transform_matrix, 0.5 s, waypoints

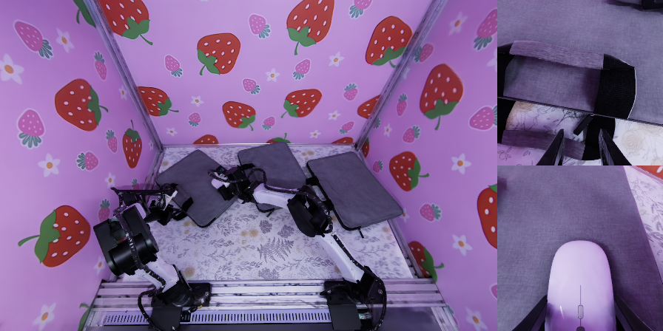R 439 183 46, 52 57 -63, 74 -67 0, 58. L 318 393 54, 56 -38 -73, -56 -83 1, 33. Camera -123 63 879, 64 0 -77, -1 -100 -1
right matrix: 0.419 0.742 0.524 0.439 0.469 -0.670 0.575 0.183 0.778 0.005 -0.629 0.046; gripper: 0.058
left matrix: 0.612 -0.557 0.561 0.318 -0.405 -0.830 -0.383 0.393 0.679 0.007 -0.734 0.054; gripper: 0.033

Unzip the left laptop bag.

right matrix: 0.431 0.748 0.505 0.435 0.486 -0.664 0.569 0.181 0.760 0.000 -0.649 0.032; gripper: 0.052
left matrix: 0.602 -0.558 0.571 0.310 -0.394 -0.830 -0.395 0.382 0.694 0.013 -0.719 0.051; gripper: 0.034
